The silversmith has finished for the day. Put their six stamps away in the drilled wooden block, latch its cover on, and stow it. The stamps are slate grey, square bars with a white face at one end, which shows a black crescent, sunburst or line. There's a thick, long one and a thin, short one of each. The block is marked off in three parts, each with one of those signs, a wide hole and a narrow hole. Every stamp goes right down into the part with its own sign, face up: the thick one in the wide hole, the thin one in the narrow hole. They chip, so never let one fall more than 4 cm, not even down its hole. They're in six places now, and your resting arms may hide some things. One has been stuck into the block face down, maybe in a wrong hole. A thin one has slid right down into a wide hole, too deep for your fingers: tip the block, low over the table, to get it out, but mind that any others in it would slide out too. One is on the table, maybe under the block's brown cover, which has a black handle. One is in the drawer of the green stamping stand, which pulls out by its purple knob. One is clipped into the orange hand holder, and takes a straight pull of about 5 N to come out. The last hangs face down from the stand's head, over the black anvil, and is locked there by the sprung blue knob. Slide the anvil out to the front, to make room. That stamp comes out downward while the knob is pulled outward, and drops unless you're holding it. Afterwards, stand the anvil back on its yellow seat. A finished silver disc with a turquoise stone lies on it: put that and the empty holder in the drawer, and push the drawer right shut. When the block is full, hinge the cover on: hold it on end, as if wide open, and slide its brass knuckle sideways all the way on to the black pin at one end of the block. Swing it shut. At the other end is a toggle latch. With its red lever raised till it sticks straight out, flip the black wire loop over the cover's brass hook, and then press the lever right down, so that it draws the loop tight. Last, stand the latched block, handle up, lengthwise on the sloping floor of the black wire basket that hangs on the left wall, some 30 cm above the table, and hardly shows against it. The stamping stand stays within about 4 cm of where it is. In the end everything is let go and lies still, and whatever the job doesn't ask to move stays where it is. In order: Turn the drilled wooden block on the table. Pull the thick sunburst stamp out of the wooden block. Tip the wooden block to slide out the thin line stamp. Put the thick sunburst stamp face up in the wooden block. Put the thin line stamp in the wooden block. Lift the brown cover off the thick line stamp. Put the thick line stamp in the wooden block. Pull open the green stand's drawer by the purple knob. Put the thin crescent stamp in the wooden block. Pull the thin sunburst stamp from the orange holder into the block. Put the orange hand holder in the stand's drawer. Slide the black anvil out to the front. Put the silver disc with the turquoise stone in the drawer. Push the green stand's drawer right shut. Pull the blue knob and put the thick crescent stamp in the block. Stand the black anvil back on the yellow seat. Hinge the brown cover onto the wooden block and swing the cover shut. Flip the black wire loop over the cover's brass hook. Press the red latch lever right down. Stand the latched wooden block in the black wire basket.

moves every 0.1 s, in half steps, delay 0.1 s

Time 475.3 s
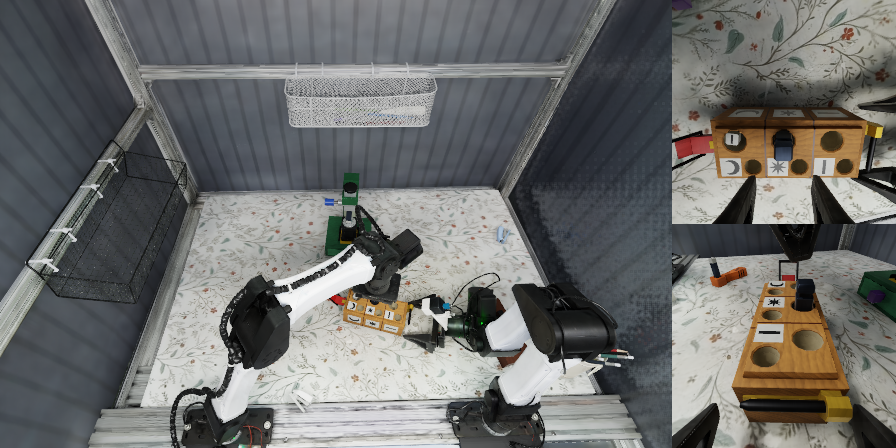C550 R546710339407527526526499596092 L525691348507598518596499473038

L493538510499502506500
L494530508
L492524508
L492526509
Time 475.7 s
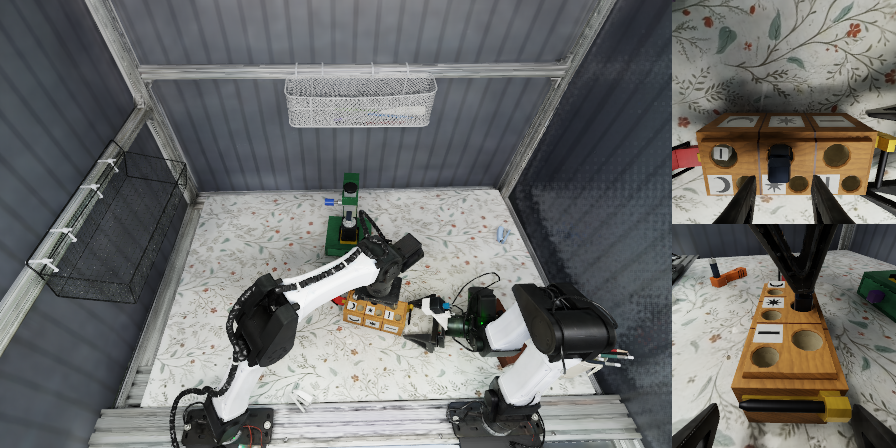C550 R546710339407527526526499596092 L526695349506598517596499473038

L490530509
L490532509
L490530509
L490524509
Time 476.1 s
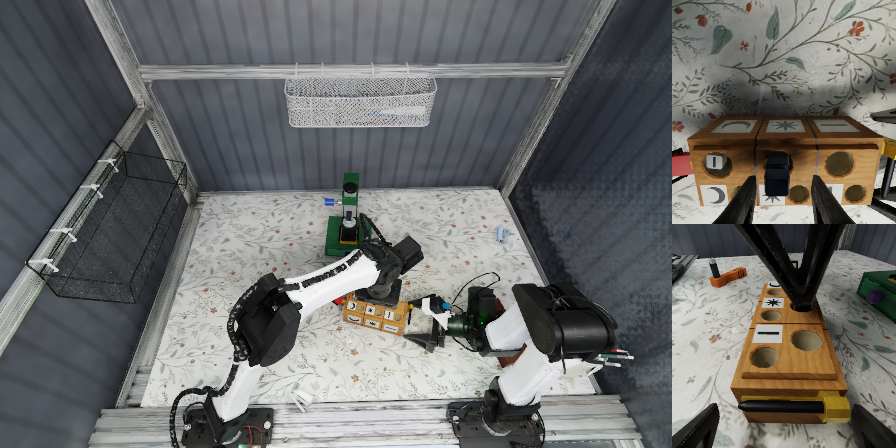C550 R546710339407527526526499596092 L527698349506598517596500472038

L490518509
L488514508
L486512507
L486512507500502504463
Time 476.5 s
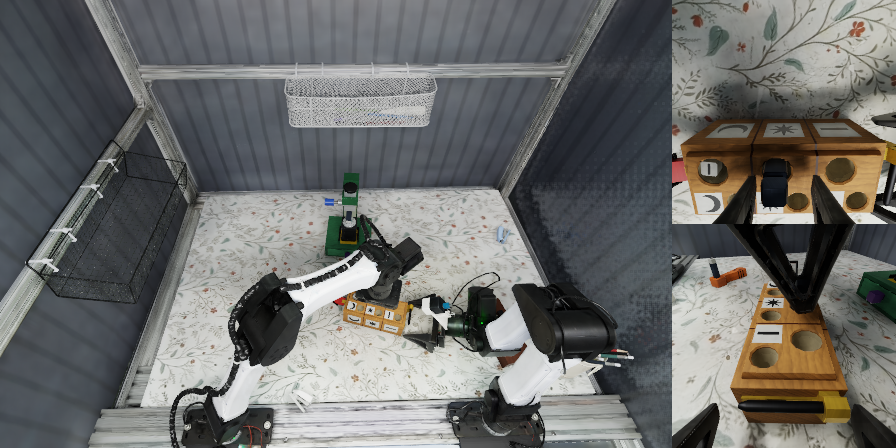C550 R546710339407527526526499596092 L527699350506598518596499472038

L484512506500502504463
L489510506499500502484
L493510501499500502485
L493510501499500502484
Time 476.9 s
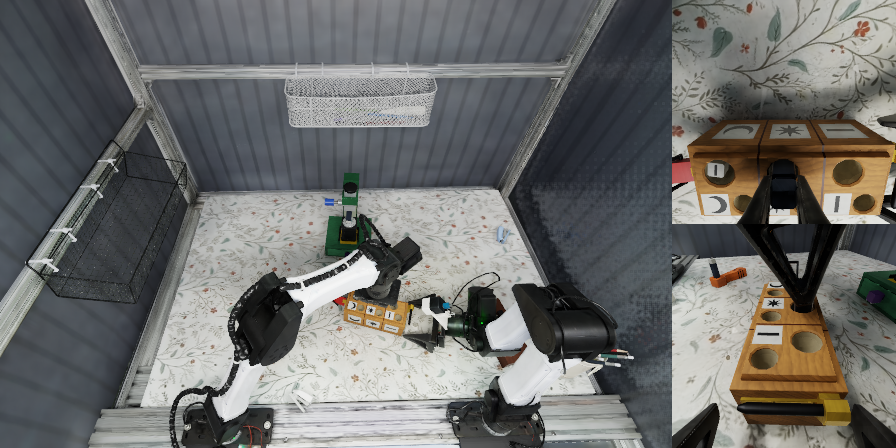C550 R546710339407527526526499596092 L526700350505598518596500471017

L493510501
L493510501
L493510501
L493510501
L493508501
L493510501
L493510501
L493510501
L493508501
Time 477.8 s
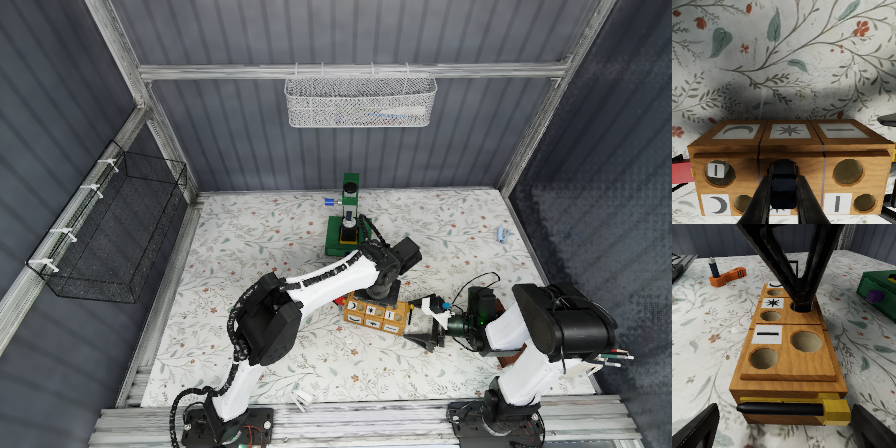C550 R546710339407527526527499596092 L526700350505598518596500471017

L495508502
L493510501
L495510502
L495510502
R501500498499500502500 L493478501
R502500496498502506500 L493448501
R502498496498502506500 L495444502
R500496496 L495422502
R499494493 L492412499
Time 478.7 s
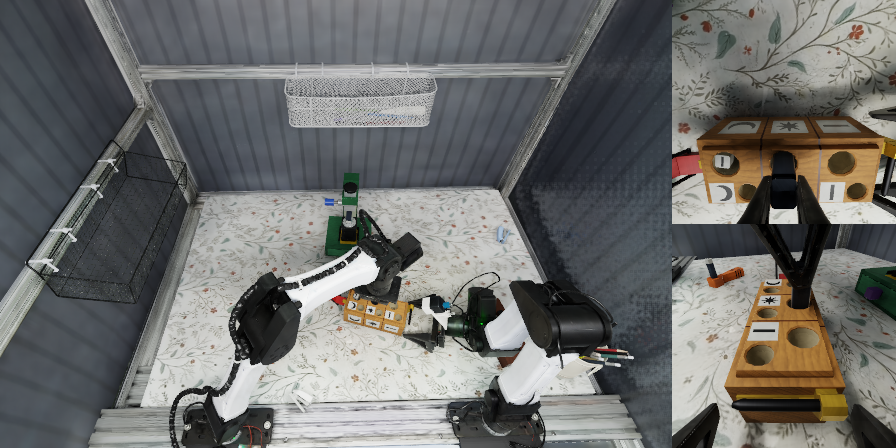C550 R546710340407527527528501596092 L526695350505598517596500471017

R500496491 L478402499504500500490
R498498490 L461402500507500499490
R498498490 L456416501509500500490
R499498493 L433412504517502496490
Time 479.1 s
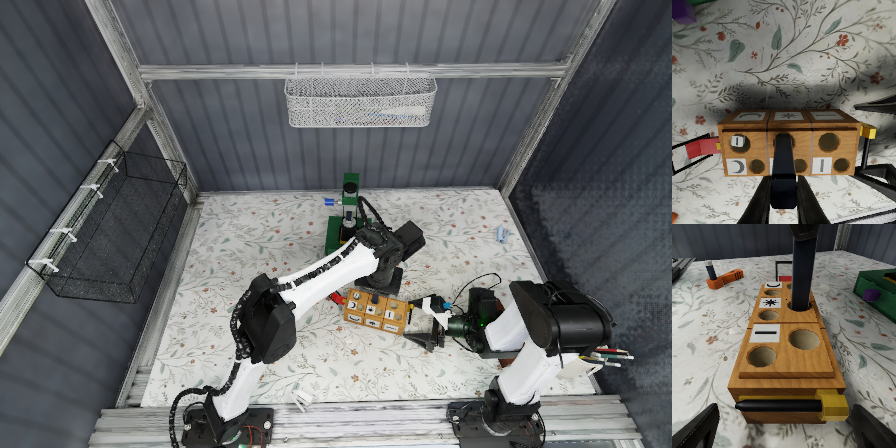C550 R546710340407526527528501596092 L526687351506598517596499471017

R498498495 L411406505522502494490
L397410506526502496490
L420424509524502495490
L448442510523504492490
